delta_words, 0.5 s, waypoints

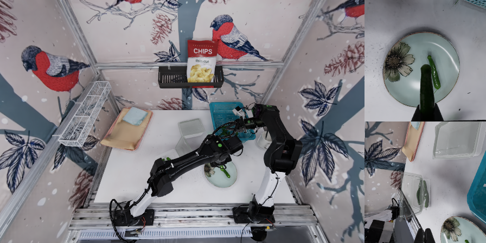R 263 673 510, -89 45 8, 46 86 23, 0. L 192 732 339, 20 94 27, 94 -26 21, 11. Camera 898, 0 77 64, 100 0 0

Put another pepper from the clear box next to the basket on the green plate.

R right 0 tipaway 0 L right 26 down 79 near 2 tipnear 1 ccw 1 tipleft 5 close 1
